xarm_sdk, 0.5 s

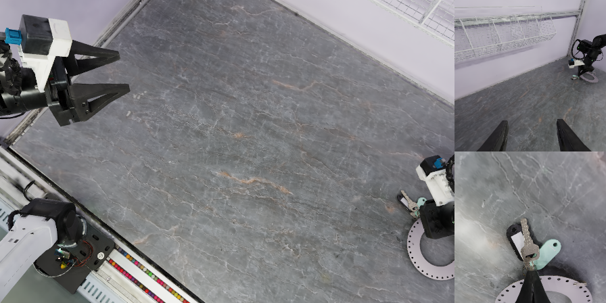R 472 -292 41, 12 13 -98, 77 -64 1, 2. L 269 277 336, 80 -56 -21, -57 -82 1, 50. Camera 169 7 769, 22 16 -96, 58 -81 0
right.set_servo_cartesian([472.4, -291.9, 40.6, 179.5, -10.0, 50.4])
right.set_gripper_position(16)
left.set_servo_cartesian([268.8, 277.2, 335.7, 178.1, -77.7, -33.0])
left.set_gripper_position(470)

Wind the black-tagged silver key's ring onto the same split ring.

right.set_servo_cartesian([472.4, -291.1, 36.4, 180.4, -9.7, 50.1])
right.set_gripper_position(149)
left.set_servo_cartesian([268.7, 277.1, 335.6, 177.6, -77.7, -32.6])
left.set_gripper_position(477)
